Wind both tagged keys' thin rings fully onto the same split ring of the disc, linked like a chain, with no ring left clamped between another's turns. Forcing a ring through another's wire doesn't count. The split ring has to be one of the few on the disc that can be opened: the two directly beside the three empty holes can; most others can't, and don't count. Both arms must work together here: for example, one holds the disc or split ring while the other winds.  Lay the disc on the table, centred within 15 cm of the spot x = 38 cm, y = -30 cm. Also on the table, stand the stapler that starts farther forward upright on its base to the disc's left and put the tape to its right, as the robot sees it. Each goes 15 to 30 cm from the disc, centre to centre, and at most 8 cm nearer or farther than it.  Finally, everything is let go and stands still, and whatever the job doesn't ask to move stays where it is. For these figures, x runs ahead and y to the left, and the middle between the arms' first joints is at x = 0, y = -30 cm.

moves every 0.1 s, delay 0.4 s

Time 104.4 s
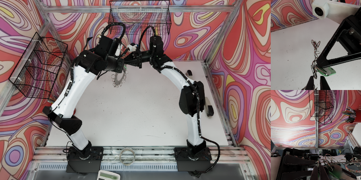C556 R480644392403502474502600499002 L477644387524573564594498467009

L499500501501495501500
L500500501501490501500
L501501500501486500500
L502501500500484500500
L501502499500483500500
L500501500500482500500
L499502499500487501500
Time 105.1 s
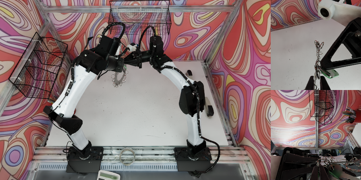C556 R480644392403502474502600500002 L476644388519572566596499473009

L498502498500492501500
L498502498500496501500
L499502497
L500502497
L501502497
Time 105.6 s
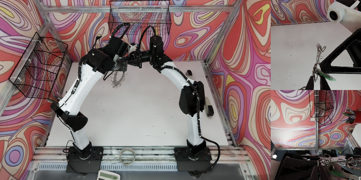C556 R480644393403502475502600500002 L477644389507572569600498491009

L501502497
L500502497
L500502498
L500502499
hold
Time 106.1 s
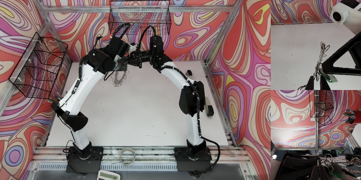C556 R480644393403502475502600500002 L476644389505572570600498494009

hold
hold
hold
hold
L499499500
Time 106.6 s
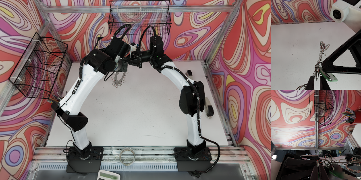C556 R480644393403502475502600500002 L477645388505572569600500494009

L499500501
L499500501500500500495
L499499501500500499495
L499498501
L499498501
L500498501
L500498500
L501498500
L501498500
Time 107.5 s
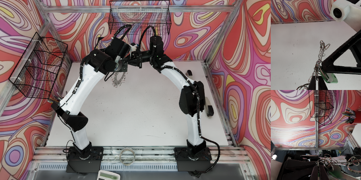C556 R480644393403502475502600500002 L477646388504573569600500494003

L501498500
L501498500
L501498500
L501498500
L501498500
L500498500
L501498500
L500498500
L500498500
L500498500
L500498500
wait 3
L500499501508500500500
L500499501516500500500
L499500502523499500500
L499500504526498501500
R499500502 L500500508528497501500
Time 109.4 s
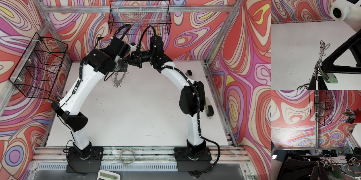C556 R480644393403502475502600500002 L477645388506572569600499493003

R500501504 L501499509528497501500
R500500504 L501499510528497501500
R500500504 L501499509528497501500
R500500503 L501498509528496501500
L501498508528496501500
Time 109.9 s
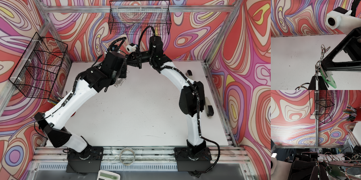C556 R480644391404501472502600500002 L476646386510551585600496491003

L501498507528497501500
L500498506529497500500
R499500498 L500498504529497500500
R499500497 L500497503528497500500
R499500497 L500497503528497499500
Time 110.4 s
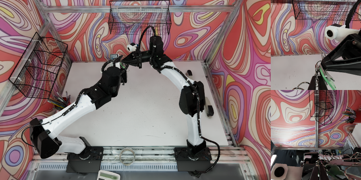C556 R480644393403502475502600500002 L476647388509519598600498491003

R500500497 L499496503529498499500
R500500498 L499496502529498498500
R499500497 L499496501530499499500
R498500496 L498495499522500499500
R498501495 L497495497514500500500
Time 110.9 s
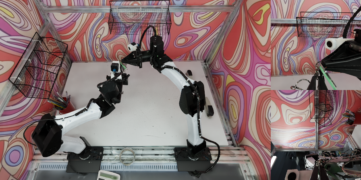C556 R480644394403502476502600500002 L477648390508486599600500492003

R497501494 L496496496508500500500
R498503495 L497498497505500500500
R499505497498499498499 L498501499504501500500
R499506498497499498499 L499501499
R500506499497499498499
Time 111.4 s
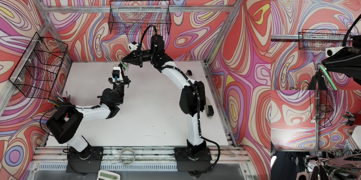C556 R481643394403501477501600501002 L477647391506462592600500493003

R500505499
R500504499
R500504499
R500503499
R500503499 L499498500
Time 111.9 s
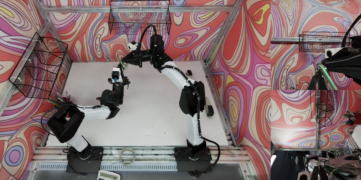C556 R480643393403501476501600501002 L477647390507459591600500493003

R500502499 L499498500
R500502499 L499498500
R500502499 L499498500
R500502499 L499498500
L499498500
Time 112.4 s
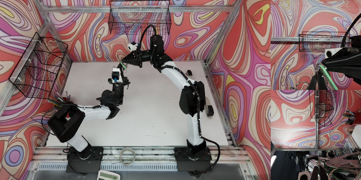C556 R480644393403502476502600501002 L477648390507458591600501493003

R500502500 L499498500
L499498500
R499502499 L499498500
L499498500
L500498500
L500498500
L499498500
L499498500
L500498500
hold
hold
L499498500
L499498500
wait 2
L500498500500500499507
L500498500500500499507
L500499500500500500505
R501499505502503501499 L504505500497500502500
R501499505502503501499 L504505500497500502500
R500499505502503501499 L504505500
R500499505502503501499 L504506498
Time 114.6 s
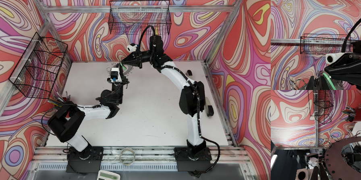C556 R480644392404502473503600498002 L476646390506456590600499493008

R501498505502502501499 L503506496
R501498504 L502505495490500502500
R501497504 L502504493483501502500
R501497504 L502505493476501502500
R500497505501503501499 L503508496472500503500
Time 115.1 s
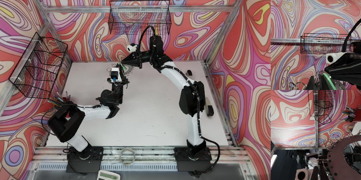C556 R480645392404502474503600499002 L476646390505457590600499494008

R501497505502503501499 L505524502466500507500
R501497505502503501499 L508540505462500511500
R501496504502502501499 L508546505460500513500
R501496504 L506545503460500513500
R501496503 L504542501461499512500
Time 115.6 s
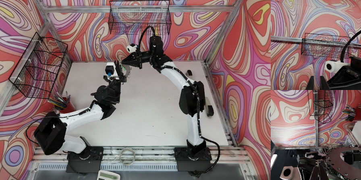C556 R480645392404502473503600498002 L474636386505467594599491492008

R501497502 L501541498461499512500
R501497501 L500543498461499512500
R500497501 L501547498460500513500
R500498500 L500550497460501513500
R500498500 L497549496460501513500
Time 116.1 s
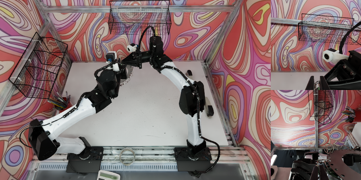C556 R480645392403502474502600499002 L476634388508501600599491492008

L494545495461500512500
L494543494461500512500
L494542492461500511500
L493542490461501512500
L492542487468500511500
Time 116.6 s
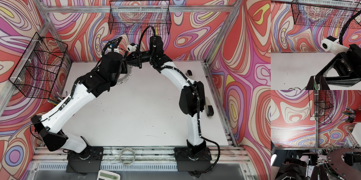C556 R480644392403502474502600500002 L478634389511535593599491492008

L490542485476500511500
L490540484481500511500
L491532489487500510500
L493526494490499509500
L494523497492498508500
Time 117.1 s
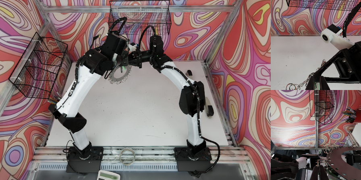C556 R480644392403502474502600500002 L479635391512561578599491492008

L495521498493498507500
L496516500495499506500
L497510500497499504500
L497505501
L498503502
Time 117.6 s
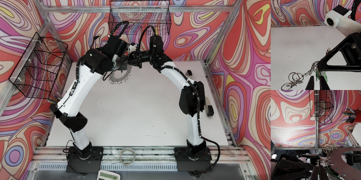C556 R480644392403502474502600500002 L478641387509570571600495492008

L499502502
L499502501
L500502501
hold
hold
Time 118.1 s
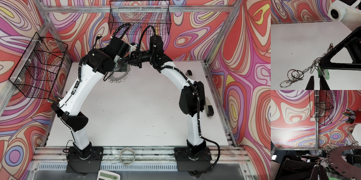C556 R480644393403502475502600500002 L477644387506572569600498493008

hold
hold
L499500501501507502500
L497499502502513505500
R500499498 L496497502502519507500
R500496496 L497490501504523506500
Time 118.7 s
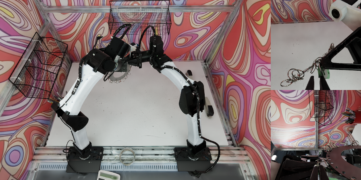C556 R480644393403502475502600500002 L477644387505573569600499493008

R499496496 L501481500506526504500
R499496497 L502476498508527503500
R499496498 L504476498508521501500
R500497499 L507478499508515498500
R500497499 L509479499508510496500
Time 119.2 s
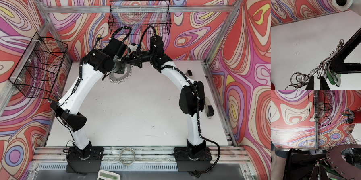C556 R480645394403502475502600499002 L474650390506576564598509480008

R500497499 L509479500508507495500
R500497499 L507478499508505495500
R500497499 L505478498507504494500
R500497500 L505478497507504494500
R500497500 L505479496506504494500
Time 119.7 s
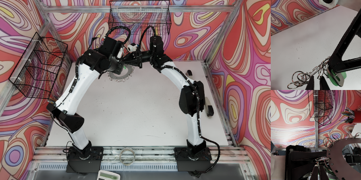C556 R480645393403502475502600499002 L473650390512577563592515464008

R500497500 L504479496506503495500
R501497500 L503480496506503495500
R501498500 L502484497505502496500
R501498500 L502490499503501498500
R501498500 L502497500
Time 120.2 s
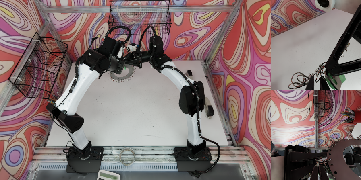C556 R480645393403502474502600499002 L474649391515575564591514462008

R501498500 L502502502
L502502502
L501502502
L501504502
L501505501
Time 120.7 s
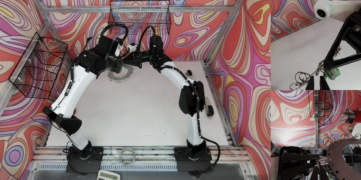C556 R480645393403502474502600499002 L474644389519571567591513461008

R500502501 L501506501
L500504500
R500502501 L499502499
R500502501
hold
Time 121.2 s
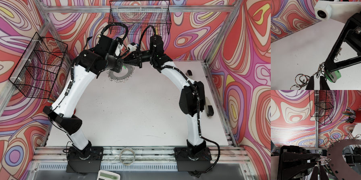C556 R480644393403502474502600500002 L474644390519571568591513461008

R500502501
hold
L500500500499506501500
L500500501498511502500
L501500501497516503500
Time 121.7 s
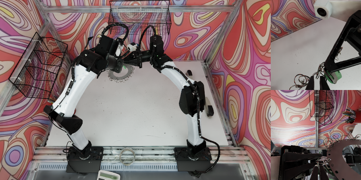C556 R480644393403502474502600500002 L474645390518572567591513461008

L500501501496519503500
L502502499495521504500
L502502498495521504500
L502502497496516503500
L502503496497511502500
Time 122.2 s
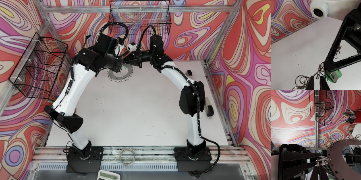C556 R480644393403502475502600500002 L474644391523573564587514453008

L502503496498507501495
L502503497498504500495
L502502498499503499500
L501502499
L501503499
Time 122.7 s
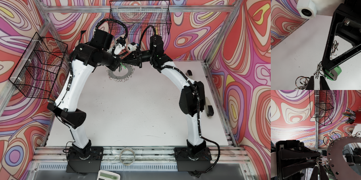C556 R480644393403502475502600500002 L474644391530577557577516438006

L501503499
L501503499
L501502499
L500501498
L500500498
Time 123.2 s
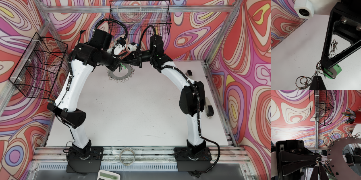C556 R480644393403502475502600500002 L474644391532577556575515436000

L500500498
L500500498
L500500498
hold
hold
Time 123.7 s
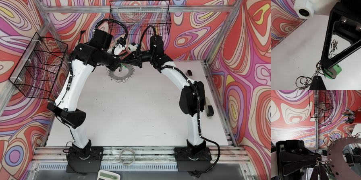C556 R480644393403502475502600499002 L474645391532577555575515436000

hold
L500500499499500500509
L499500499499500500509
L499500499500500500507
L498500500
L498500501
L498500501
L499500502502502499500
L499501503503506496500
L499502504504509494500
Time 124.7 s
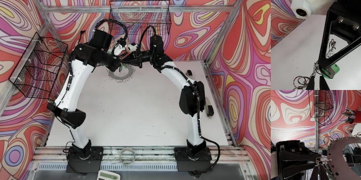C556 R480644393403502475502600499002 L475645390533577554575514435007

L502502506504512492500
L506494509506510492500
R501501502 L509486509509508493500
R501501502 L509481506509505494500
R501501502 L506483505508503495500
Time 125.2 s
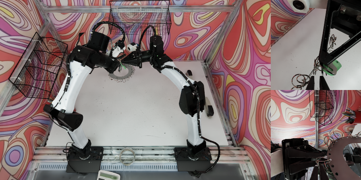C556 R480644393403502475502600500002 L473648389536578551572511432007

R501501502 L506483505508503495500
R501501502 L506483505508503496500
R501501501 L506484505507502496500
R500502501 L505486505506501497500
R500503500 L504490504504501497500
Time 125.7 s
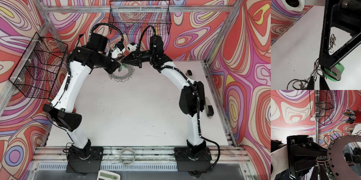C556 R480644393403502475501600501002 L473650390541577549569509428007

R499502499 L503491503504501498500
R499502499 L502493502503501498500
R499503499 L502493502503500498500
R499502499 L502493501
R499502499 L502495501
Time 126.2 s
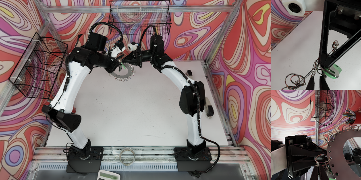C556 R480643393403501475501600501002 L474648391544574551568510427007

R499502499 L501498500
L499504500
L498508499497499502500
L497510498495499503500
L497510498495499503500
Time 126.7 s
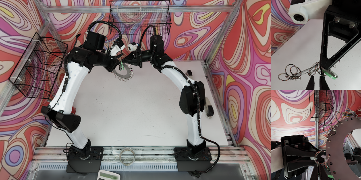C556 R480644393403502475502600500002 L475645392546570554568511427007

L497510498495499503500
L497513498495499503500
R502500502 L498513500495499503500
R502500502 L498511501496499503500
R502500502 L498509501497499502500
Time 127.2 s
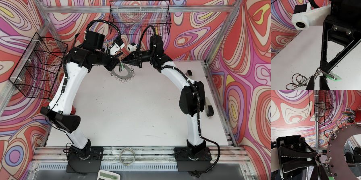C556 R480644393403502475502600499002 L475643392547568556568512427007

R501499502 L499508501
R501498501 L499506500
R500498500 L499505500
L500505500
L500504500
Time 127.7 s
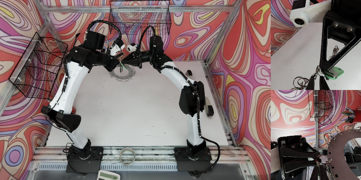C556 R480645393403502475503600498002 L475645392546571554568511427007

L500503500
R500498499
R500498499
R500497499
R500497499
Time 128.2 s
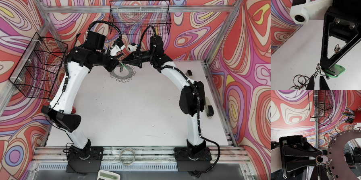C556 R480645393403502475502600499002 L474645392545572553568511428007

R500497499
R500497499 L499499500500505500500
R500497499 L498498501499511500500
R500497499 L498498501499516499500
R500498499 L499498501498519499500
R500498499 L500499499499520499500
L502497497500521499500
L503492496503516498500
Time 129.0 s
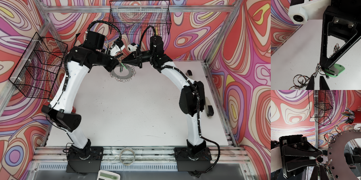C556 R480645393403502475502600499002 L474646392547572551565511425007

L504490496504511498500
L503490496504507498500
L503489497503505497500
L503489497503504497500
L502489498503503497500
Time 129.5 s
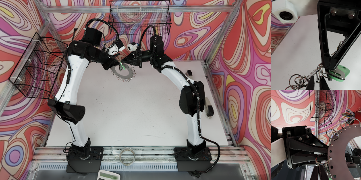C556 R480644393403501475501600501002 L474649394555574538550507414007

L502489498503503497500
L502490498503503497500
L502491498503502498500
R500502501 L501494499
R500502501 L500494500
